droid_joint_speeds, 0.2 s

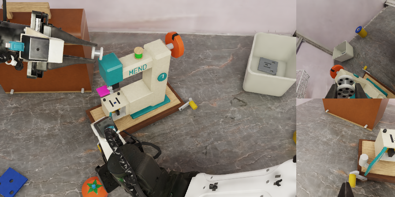R joints 64 100 42 29 22 12, 256 71 103, 70 56 -44, 62 -78 -1, 0. L joints -11 87 82 -37 69 89, 320 83 335, 7 -97 -25, -68 14 -72, 21. Camera -29 0 681, 59 -4 -81, -2 -100 4

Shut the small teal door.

[-0.11, 0.28, 0.30, 0.00, -0.15, -0.07, 1.00, 0.00, 0.00, 0.00, 0.00, 0.00, 0.00, 0.88]
